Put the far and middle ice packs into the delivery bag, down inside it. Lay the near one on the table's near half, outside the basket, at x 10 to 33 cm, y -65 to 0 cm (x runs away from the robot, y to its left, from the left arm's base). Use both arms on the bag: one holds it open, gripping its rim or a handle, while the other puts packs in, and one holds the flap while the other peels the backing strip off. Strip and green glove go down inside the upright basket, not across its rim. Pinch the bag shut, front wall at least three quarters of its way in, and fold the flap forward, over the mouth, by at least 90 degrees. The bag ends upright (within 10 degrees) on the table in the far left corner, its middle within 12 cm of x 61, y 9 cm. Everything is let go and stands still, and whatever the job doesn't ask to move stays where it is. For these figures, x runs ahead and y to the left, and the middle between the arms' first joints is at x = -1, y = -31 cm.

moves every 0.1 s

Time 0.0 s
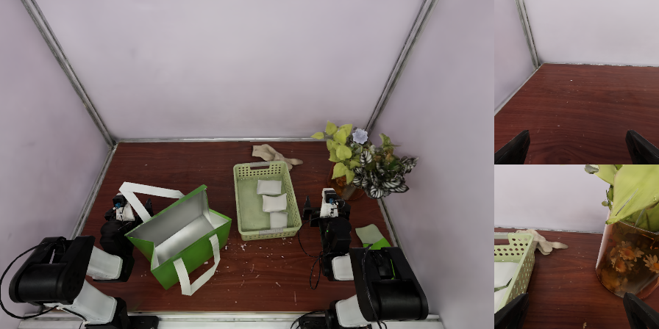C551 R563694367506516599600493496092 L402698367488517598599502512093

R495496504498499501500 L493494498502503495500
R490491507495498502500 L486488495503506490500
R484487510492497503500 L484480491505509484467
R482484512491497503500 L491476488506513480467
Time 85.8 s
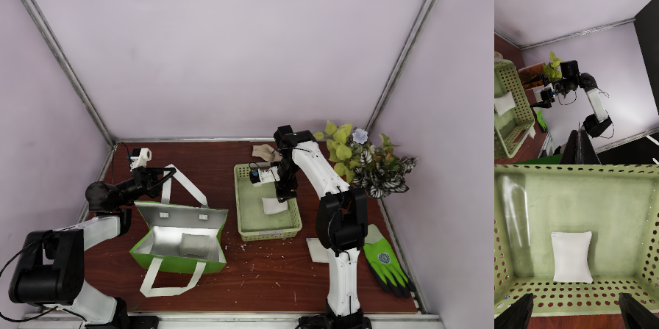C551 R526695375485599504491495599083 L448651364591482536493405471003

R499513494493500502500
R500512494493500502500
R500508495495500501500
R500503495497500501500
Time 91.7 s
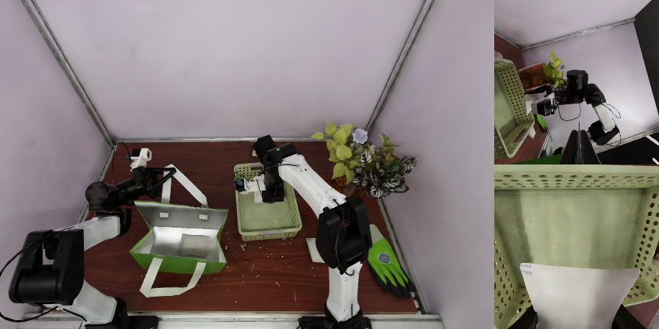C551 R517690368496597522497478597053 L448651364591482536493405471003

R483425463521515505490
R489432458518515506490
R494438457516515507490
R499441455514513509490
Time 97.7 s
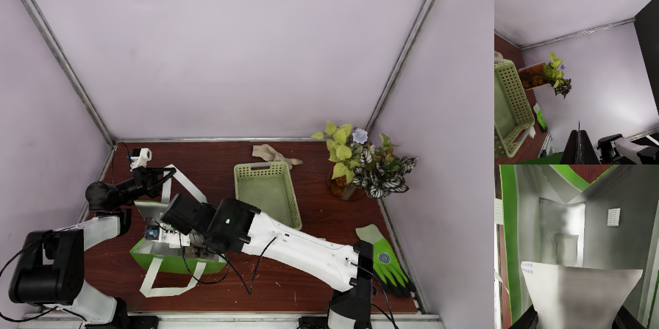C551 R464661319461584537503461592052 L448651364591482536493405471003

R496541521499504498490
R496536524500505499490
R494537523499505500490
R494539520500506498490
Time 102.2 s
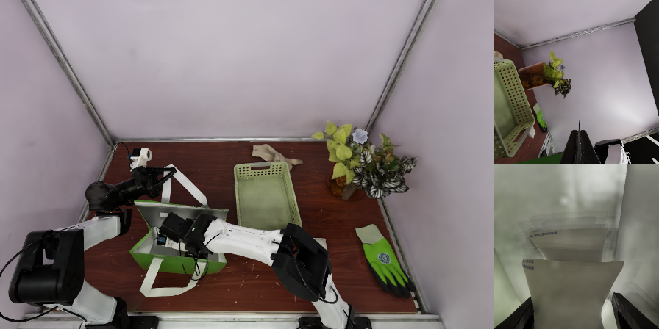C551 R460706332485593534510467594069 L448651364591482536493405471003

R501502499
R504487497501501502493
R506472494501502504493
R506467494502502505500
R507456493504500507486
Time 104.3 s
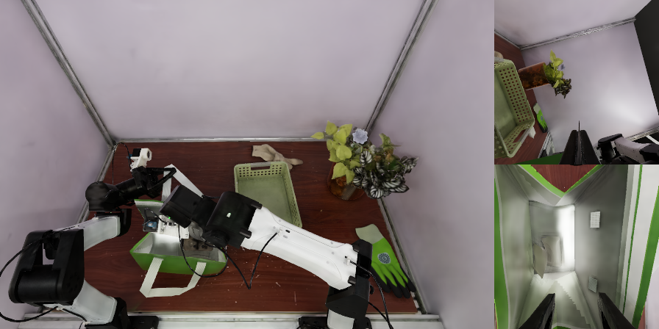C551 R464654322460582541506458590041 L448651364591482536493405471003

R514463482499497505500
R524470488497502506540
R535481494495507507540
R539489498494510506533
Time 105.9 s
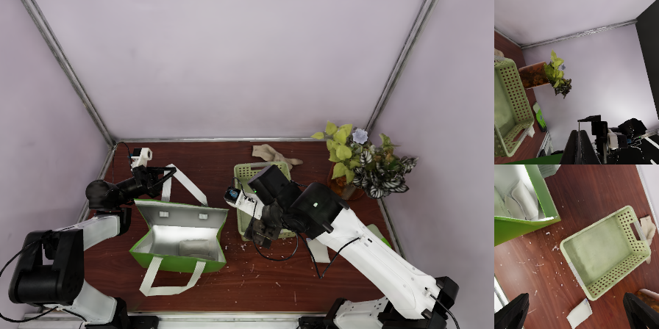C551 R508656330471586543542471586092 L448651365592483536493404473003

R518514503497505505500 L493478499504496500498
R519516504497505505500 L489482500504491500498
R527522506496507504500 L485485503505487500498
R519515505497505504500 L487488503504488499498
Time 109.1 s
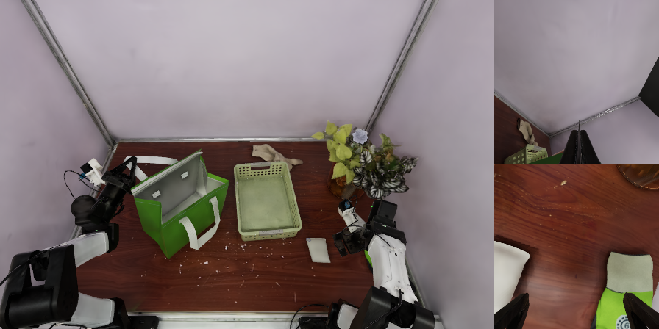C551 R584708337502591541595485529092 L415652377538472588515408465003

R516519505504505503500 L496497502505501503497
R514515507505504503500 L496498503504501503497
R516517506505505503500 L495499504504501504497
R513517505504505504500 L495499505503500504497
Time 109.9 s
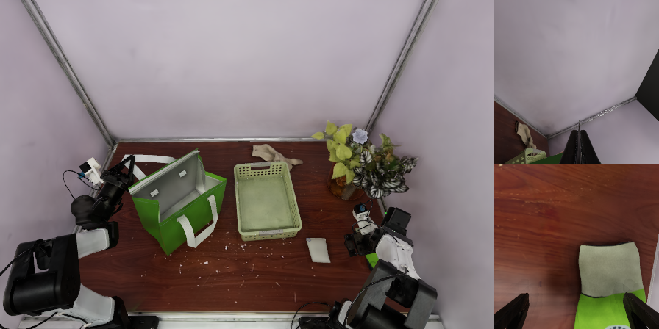C551 R595715338508589544597484516092 L413653379538470587514408462003

R494506502502499504500 L494503506502500504497
R493505501502499504500 L493504507502500504497
R492505500501498504500 L493505507501500505497
R492505500501498504500 L493506507501500505497
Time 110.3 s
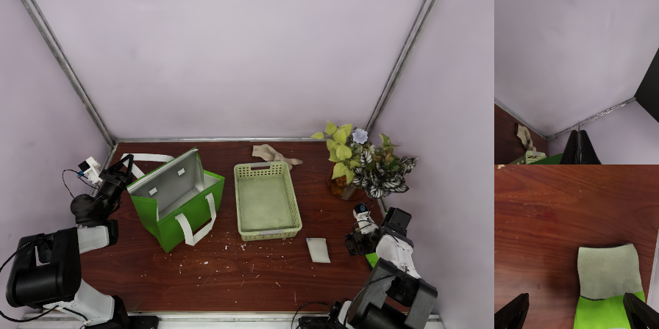C551 R595716339507589545597484516092 L411653380538469587513409461003

R493505500501499504500 L495505505501500505497
R495504500 L497505504500500505497
R497502500 L498505502500500505497
L499505502500500505497
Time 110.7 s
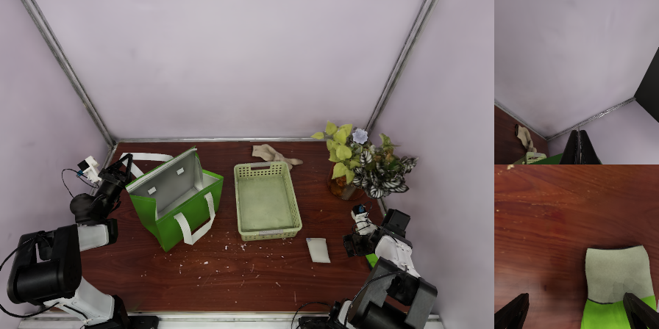C551 R593717339504589546598487517092 L410653381538468587513409461003

L499505502500500505497
L499505502500500505497
L499505502500499505497
L499505501500499504497
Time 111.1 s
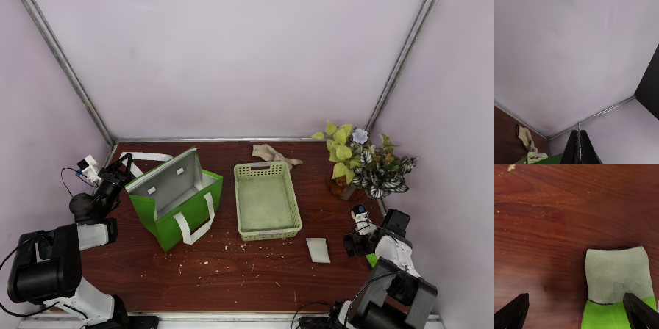C551 R593717339504589546598487517092 L410653381539468586515410460003

L499506501499499503497
L499507502
L499507502
L500507502
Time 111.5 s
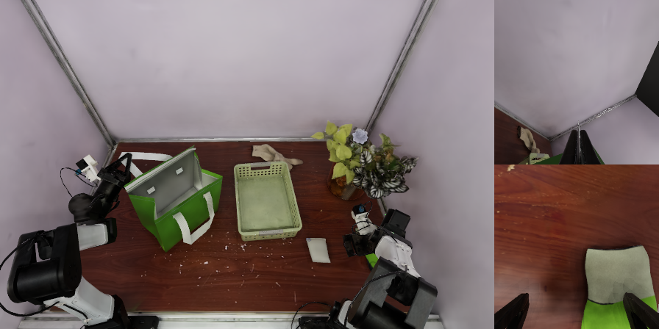C551 R593717339504589546598487517092 L410653381539467586517411459003

L500507502
L500507502
R509501503498499500500 L500506502498500500515
R516503507497498501500 L500505501498500500515
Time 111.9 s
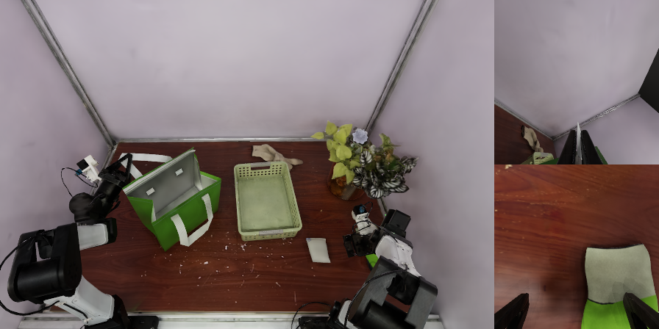C551 R594718338503590544598489516092 L409656382539471588519410462011

R523503511497497501500 L501502500499501498528
R526498516498495501500 L503487494503502497517
R525497517499493501500 L501483486505502497517
R523499516498493501500 L498484479505502497509
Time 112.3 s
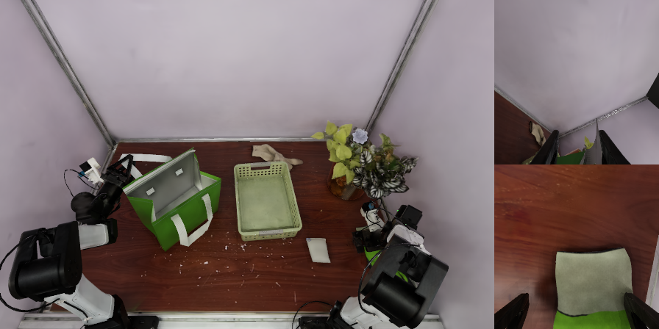C551 R603720342501591541598491517092 L409659382538475589519408466039

R514502512498493502500 L495485472505501498509
R506504508498494503500 L495485471505502498500
R501504505498495504500 L497484473505502498500
R500501504499496503500 L500485481505503499500
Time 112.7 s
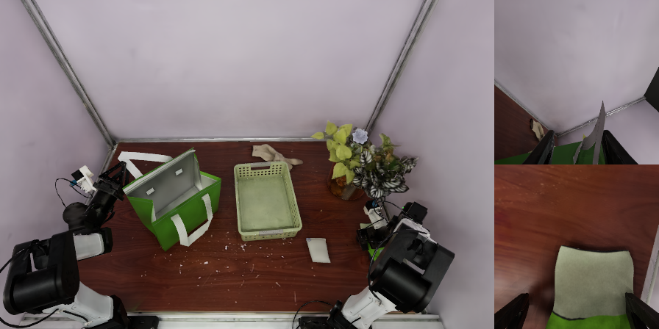C551 R607722344498592539598494519092 L406659375537474589519408466046

R499500504499497503500 L501486484504503499500
R499500504500497503500 L501487485504503499500
R499501505500497503500 L501488485504502499500
R499502504499497503500 L501487485504502499500
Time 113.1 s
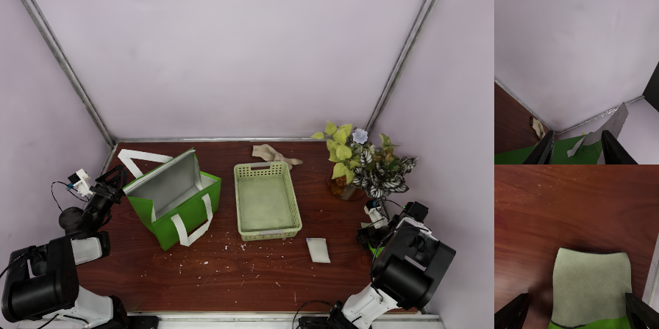C551 R607722345497592539598495520092 L405659372537475589519408466046

R499502504499497502500 L501487486504502499500
R498503503499498503500 L500487486504502499500
R497503502499498503500 L500488487504502498500
R497503501499498503500 L501488489504502498500
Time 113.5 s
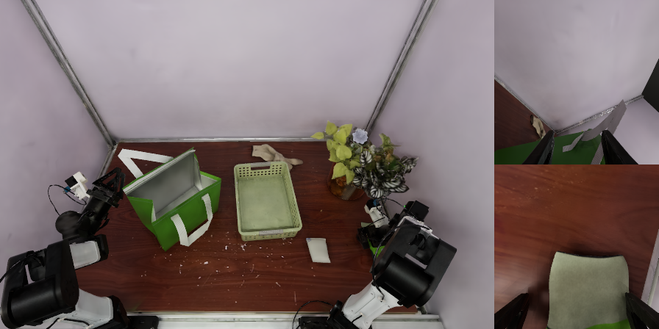C551 R608723346496592539598496520092 L404659370537475589519408466046

R497503501498498503500 L503488492504502499500
R496503500498498503500 L503487493505502499500
R496503499498498502500 L503486494505501499500
R496502499498498502500 L503487494504501499500
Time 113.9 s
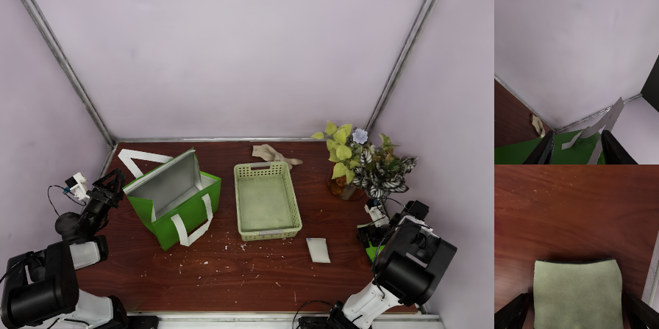C551 R608723346495592539598497520092 L404659369538474589518408466046

R496502498498498502500 L502488495504501499500
R497502498 L502489496504501499500
R497502498 L501493498
R498501499 L501497499
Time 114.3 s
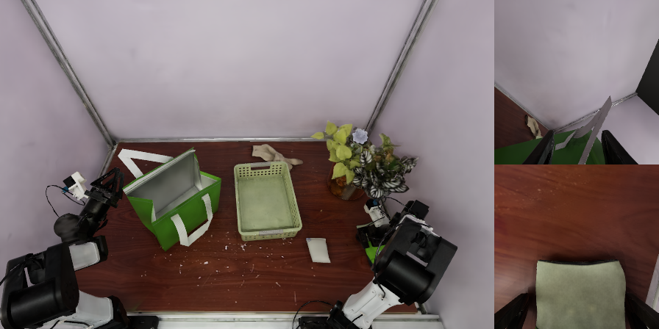C551 R607723346493592538598498521092 L405656368539471587517409462046

hold
hold
hold
hold
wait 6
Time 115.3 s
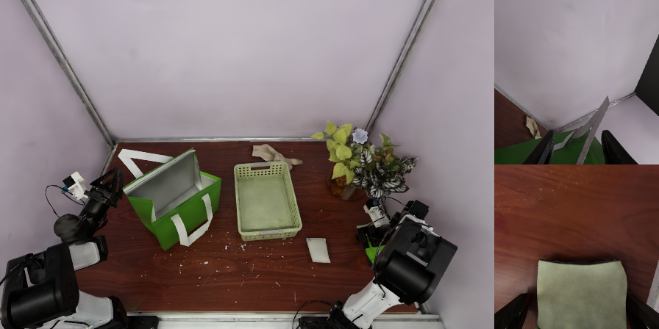C551 R607723346493592538598499522092 L405655367539470587517409462046

R501501499500500499460
R501501499500500500460
R502500500500500499469
R502500501501500499469
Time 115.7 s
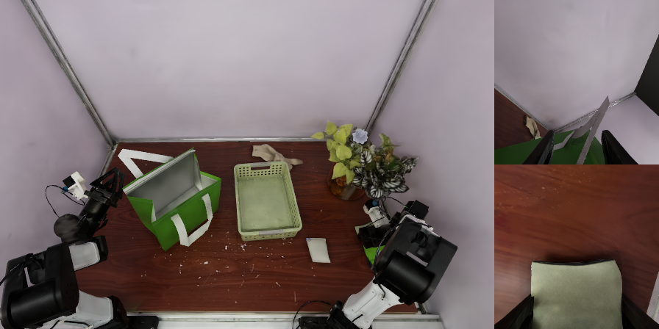C551 R606723346492592538598500522074 L405655367539470587517409462046

R501500501501500499469
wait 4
R492496496499500497490
R483492492499500495490
R475487486498501493490
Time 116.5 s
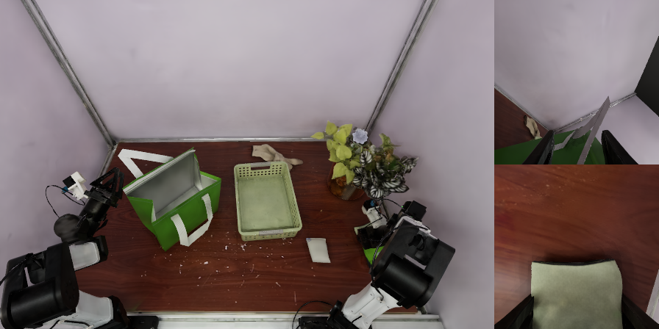C551 R604723344496593537597495523074 L405656368539471587517409462046

R470483484498501494490
R462473487502502498490
R455464491505503501490
R447457496505504505490
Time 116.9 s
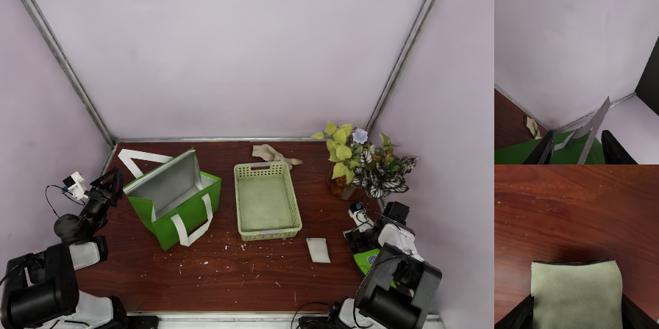C551 R591716340499593537596491526074 L405656368539471587517409462046

R443454499502505508490
R460468499500506508490
R480480499499507507490
R495487500500508504490
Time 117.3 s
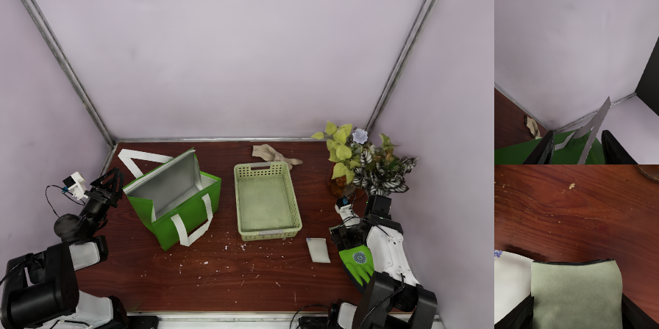C551 R579709339495593536596496526074 L405656368539471587517409462046

R499488502502506503490
R500487505503504502490
R500486507504503502490
R500487507504502501490
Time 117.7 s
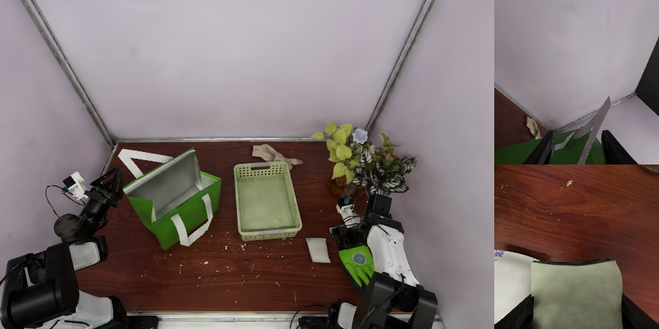C551 R579708338495593535597497522074 L405656368539471587517409462046

R499490506504501501490
R498495503
R498498501
R498499501
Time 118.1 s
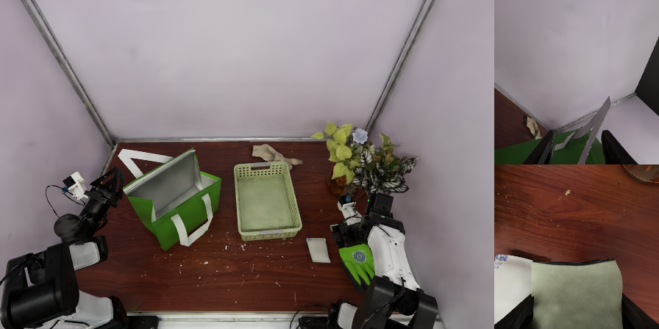C551 R579706339495593538598497521074 L405656368539471587517409462046

hold
hold
hold
hold
R489492506499500501490 L496498498500500506500
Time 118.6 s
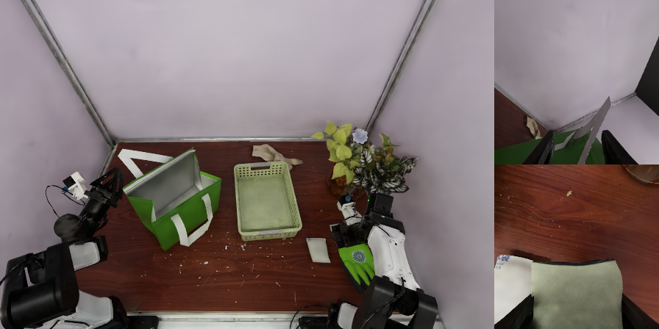C551 R579706340494592538598498521074 L405656368539471588517409462046

R478484512498501502490 L493496496500500511500
R468479516496502503490 L491493494500500516500
R478488509495503502490 L496488494502502514500
R481495508492505501490 L501485496503503515484
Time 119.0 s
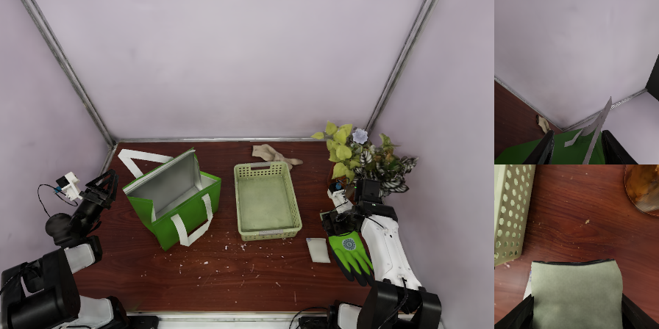C551 R570698346490591539597500524074 L401656366540477589527411464042

R480499510491506501490 L502486497502504516484
R474494519491506500490 L501485496502504519491
R481496515493505500490 L501485496503503516500
R484498517493507499490 L504486496503504516500
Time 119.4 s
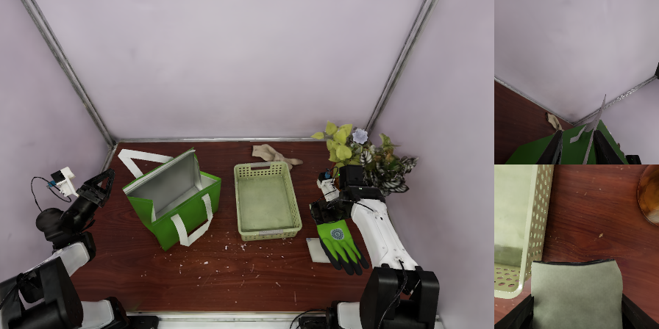C551 R561694352488593535597504522074 L401654366544482588539416463030

R482502518492507499490 L505489497502504516500
R476501525492506498490 L504485496503504518500
R482502519494505498490 L503484496504504516500
R484503518494506497490 L505485496504504516500
